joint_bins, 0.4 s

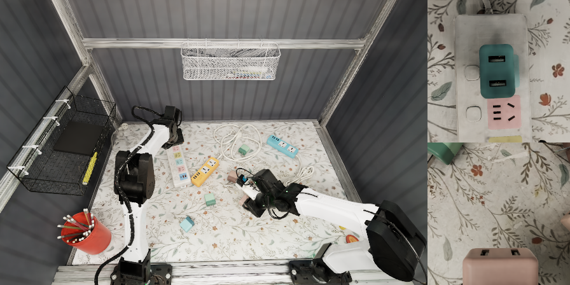R joints 41 79 42 -23 -5 -4, 230 -81 78, 30 40 -87, 74 -67 -6, 39. L joints -10 126 107 -43 -9 -24, 531 239 103, 46 8 -88, 26 -97 5, 46. Camera -114 66 874, 64 -2 -77, -3 -100 0

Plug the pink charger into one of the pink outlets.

116 145 144 137 102 105 0 126 93 81 145 164 118 124
